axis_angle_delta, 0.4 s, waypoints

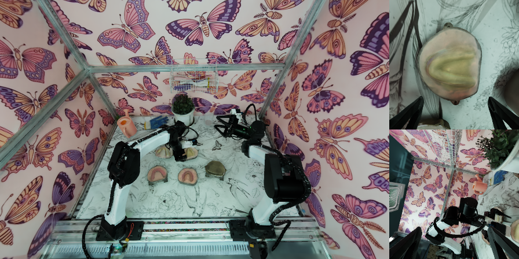R 423 -165 278, 40 91 11, 24 1 -97, 95. L 381 31 41, 3 -23 -97, -97 -25 3, 94. Camera -49 -48 798, 64 0 -77, -1 -100 -1

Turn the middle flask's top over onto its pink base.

right position: 0.0 0.0 0.0
left position: 1.0 -1.9 -1.9; rotation: -0.53 -0.80 -0.29 1.7; gripper: 9.5
